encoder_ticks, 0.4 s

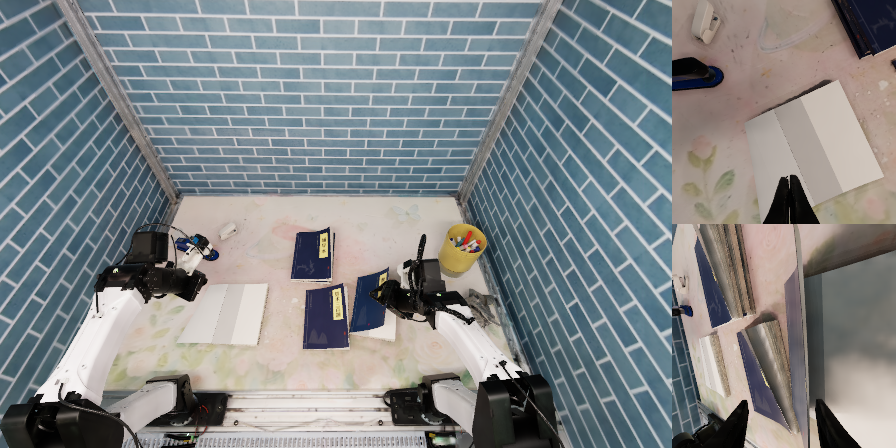R joints 6 63 33 -27 -31 36, 251 -189 101, 40 57 -72, -19 -72 -67, 49. L joints 5 63 55 -54 15 26, 265 280 173, 47 -22 -85, -43 -90 0, 0. Camera -134 -58 887, 64 -1 -77, -1 -100 1
2118,2767,2428,1737,1694,2457,49,2099,2767,2676,1435,2218,2341,0

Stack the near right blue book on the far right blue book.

2125,2762,2444,1748,1721,2474,50,2099,2767,2676,1435,2218,2341,0
